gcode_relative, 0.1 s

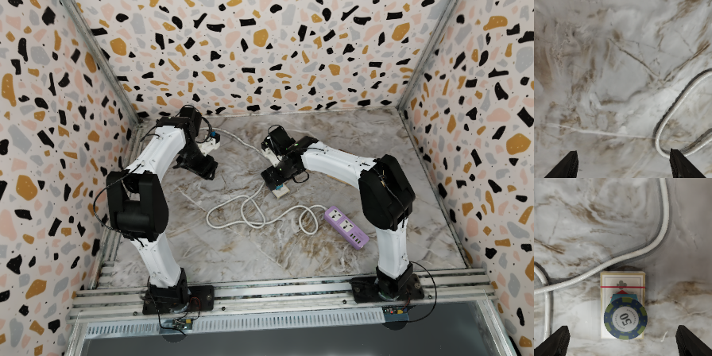R 364 -10 80, 30 21 -93, 54 -84 -2, 88. L 373 242 120, 11 -7 -99, -54 -84 0, 72. Camera -155 40 879, 54 -1 -84, -5 -100 -2

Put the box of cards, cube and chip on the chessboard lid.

T1 G91 G1 X0.0 Y0.0 Z0.0 A0.0 B0.0 C0.0 S88.0
T2 G91 G1 X0.0 Y0.0 Z0.0 A0.0 B0.0 C0.0 S72.5
